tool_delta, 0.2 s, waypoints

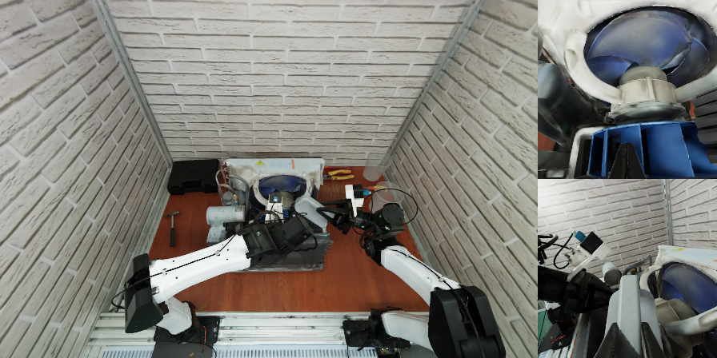R 171 563 377, -96 -11 26, 23 21 95, 16. L 24 610 368, 0 54 84, 100 1 -1, 0. Camera 861, 1 75 66, 100 -2 0

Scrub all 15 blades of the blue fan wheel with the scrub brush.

R500501501500500500484 L511493500505507497500
